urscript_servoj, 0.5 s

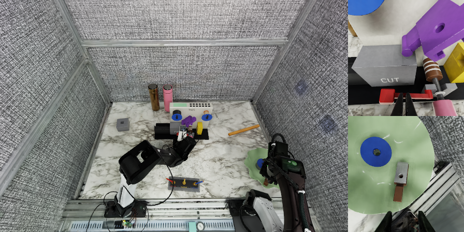R joints -18 45 44 -75 21 15, 111 -406 142, 11 -42 -90, -61 -75 27, 33. L joints -51 114 54 25 -43 -23, 382 15 77, 91 -4 -40, -6 -100 -2, 4. Camera -118 64 887, 63 0 -78, -1 -100 -1
servoj([-0.3127, 0.7806, 0.7659, -1.3058, 0.3628, 0.2664]) # right
rq_move(163) # right
servoj([-0.8899, 1.9821, 0.9477, 0.4431, -0.7567, -0.4068]) # left
rq_move(244) # left

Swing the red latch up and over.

rq_move(161) # right
servoj([-0.8684, 1.9484, 0.9412, 0.4733, -0.7606, -0.4013]) # left
rq_move(246) # left
